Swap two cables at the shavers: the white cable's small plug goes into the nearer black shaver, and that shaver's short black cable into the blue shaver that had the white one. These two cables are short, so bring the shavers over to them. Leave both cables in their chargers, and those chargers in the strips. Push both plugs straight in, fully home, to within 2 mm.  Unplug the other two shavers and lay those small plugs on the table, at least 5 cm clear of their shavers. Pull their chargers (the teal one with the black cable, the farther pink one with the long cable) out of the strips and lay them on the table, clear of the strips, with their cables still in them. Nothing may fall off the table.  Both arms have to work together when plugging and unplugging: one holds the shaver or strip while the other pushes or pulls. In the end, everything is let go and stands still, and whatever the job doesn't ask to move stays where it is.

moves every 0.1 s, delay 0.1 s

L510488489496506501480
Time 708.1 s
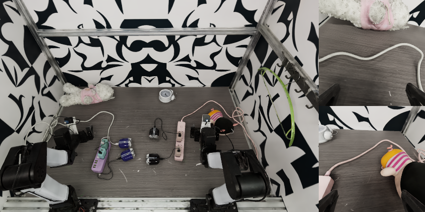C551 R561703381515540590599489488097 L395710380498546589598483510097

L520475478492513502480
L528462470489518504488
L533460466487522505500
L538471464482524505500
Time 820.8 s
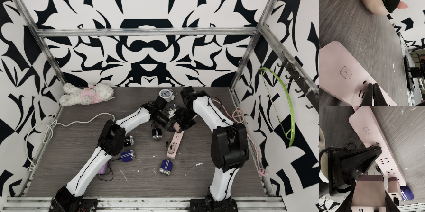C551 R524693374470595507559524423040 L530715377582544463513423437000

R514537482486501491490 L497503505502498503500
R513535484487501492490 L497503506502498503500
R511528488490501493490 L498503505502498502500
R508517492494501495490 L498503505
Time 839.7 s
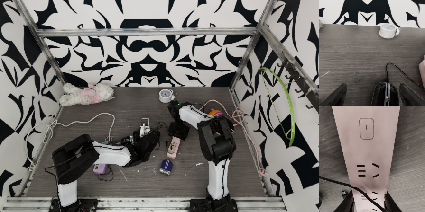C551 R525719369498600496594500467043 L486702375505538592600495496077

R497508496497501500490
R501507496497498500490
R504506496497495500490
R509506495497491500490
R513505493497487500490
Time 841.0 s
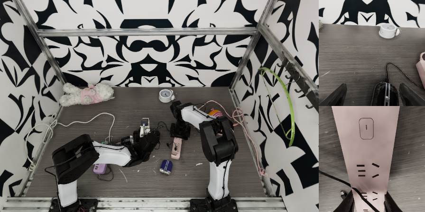C551 R527719368496600497598503482043 L486702375505538592600495496077

R513510487496494497490
R513510488496495497490
R513510488496495497490
R512510488496495497490
R512510488496495496490
R512510487496495496490
R512510487496495496490
R513510488496495496490
R513510488495495496490
R513510488495495496490
R512510488496495496490
R512510488496495496490
R512510488496495496490
R506503494498498499490
R499495501500500501490
R502493499500498501490
R505490498500497501490
R508489497500497500490
R511489495500496500490
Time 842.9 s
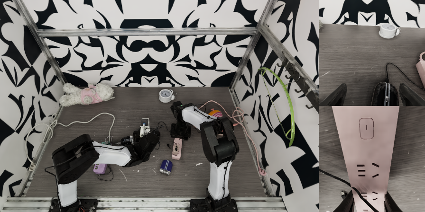C551 R527719368496600497599504483043 L486702375505538592600495496077

R510490494500497500490
R510491494
R509494494
R508497494
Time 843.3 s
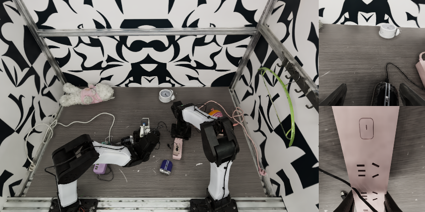C551 R527719368496600497599504485043 L486702375505538592600495496077

R508497494
R508500494
R508502494
R508502494
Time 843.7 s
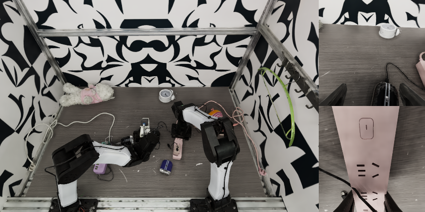C551 R527719368495600497599505485043 L486702375505538592600495496077

R508502494
R508502494
R508502494
R508502494
R508502494
R508502494
R508502494
R508502494
R508502494
R508502494
R508502494
R508502494
R508494494
R508486493
R509482491
R511477490
R511478490
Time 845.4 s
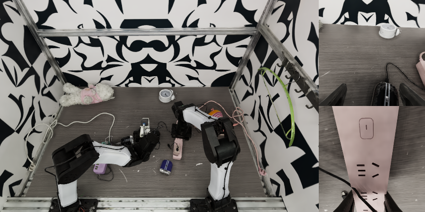C551 R528718367495600497599504485043 L486702375505538592600495496077

R511478491
R508483495
R507488497503499501490
R506492498503499501490
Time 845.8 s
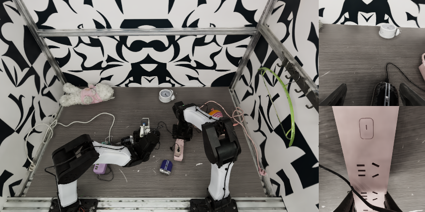C551 R529718365496600494599503485043 L486702375505538592600495496077

R506494499503499501490
R505496500
R505496499
R505498499
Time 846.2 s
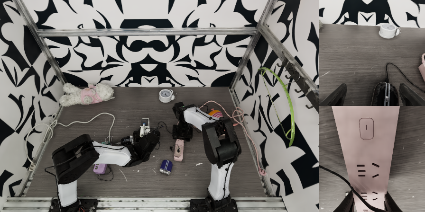C551 R529719366496600496599504486043 L486702375505538592600495496077

R505500499
R504502499
R504502499
R504502499
R505502499
R505502498
R505501498
R505502498
R505502498
R505502499
R505502498
R505502498
R505502498
R505502498
R505502498
R502502499501500500520
R499503500500500501520
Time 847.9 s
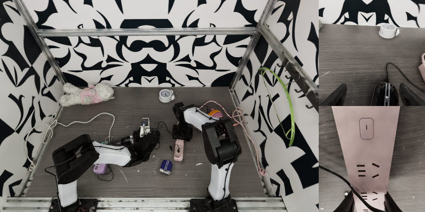C551 R529719366496600496599504486043 L486702375505538592600495496077

R500503500500500501519 L503502499500503500500
R502501500 L506504498500505500500
R502488500504500502500 L508507497500507500500
R502476500507500503500 L509509497501509501500
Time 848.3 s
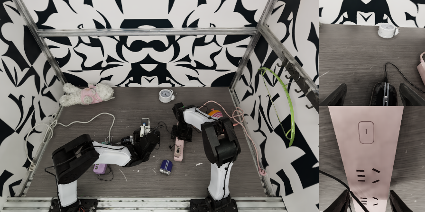C551 R529720366496600496599504486062 L487702375508538592600494494077

R503462500512500504500 L508513496501509502500
R502448502516500506500 L507516495501510503500
R502453502515501505500 L505516496500508503500
R502454502513501505500 L505517495500508503500
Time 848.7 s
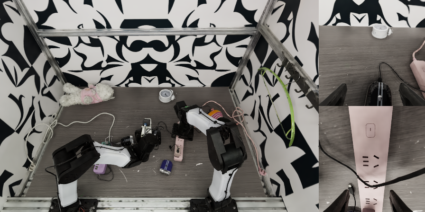C551 R528709367491599509599510486062 L490702374515537592599494486077

R504457499510501504500 L506517495500508503500
R504468497507500503500 L504517496500507503500
R499461500507500502500 L504518496500507503500
R494454505508500502500 L504517496500507503500
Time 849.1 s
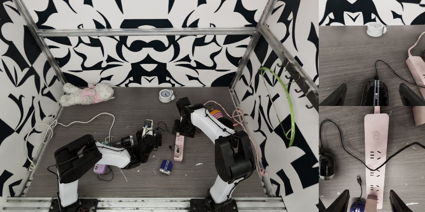C551 R528701367489598515598513487062 L492704374520536591598494481077

R492454507508500501500 L503516496500507503500
R485456511506500499500 L503516496500507503500
R481462513502500496500 L503516496500507503500
R477466517500500494500 L502517496500507503500
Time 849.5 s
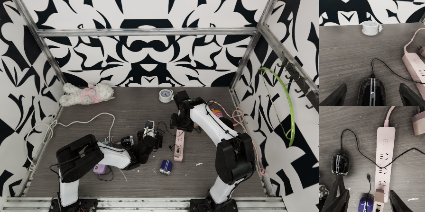C551 R522689371487597521598515489062 L494705373525536590597495475077

R476486518497501492500 L500516497500505502500
R477500515495502491500 L498515497500503502500
R478507514494502490500 L498512498
R488503509496502492500 L497512498
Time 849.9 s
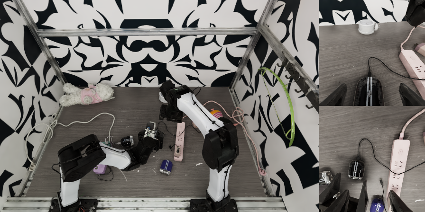C551 R510688380492598517599509491062 L495706373528535589596495472077

R490506509498502493468 L496512499
R490509510498502493468 L496512499
R483514517499502492483 L496511498
R488512512499501494500 L498506498
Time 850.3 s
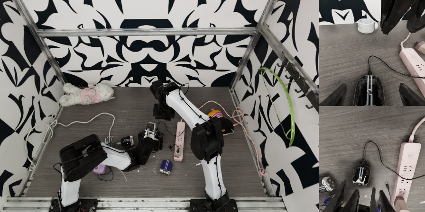C551 R502692385497599515599504490031 L494709372528536589596497471077

R492518508499501494500
R496518506499501494500
R493518512501501495500
R492518511500501495500
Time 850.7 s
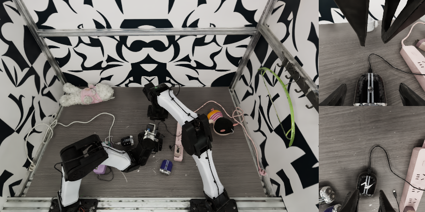C551 R498701387502599512600499490031 L494709372529536589595497470077

R496516507500501495500
R500511505500501496500
R504507503500501496500
R504505504500501497500
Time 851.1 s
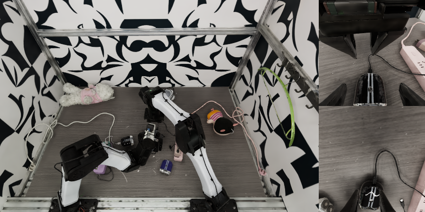C551 R495708388505599509599496490031 L494709372529536589595497470077

R503504505501501497500
R504504504
R504503503500500497500
R503503503
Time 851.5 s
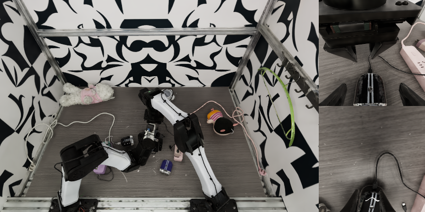C551 R495711389506600508599495489031 L494709372529536589595497470077

R503505504
R504502502
R503498502
R503496503
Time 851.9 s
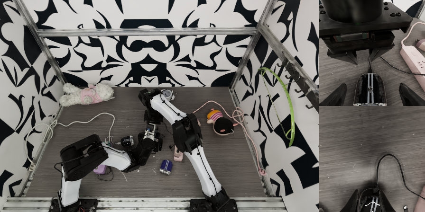C551 R495713389507600507599494490031 L494709372529536589595497470077

R503496503
R504496503
R504496503
R503496503
R503496502
R502496502
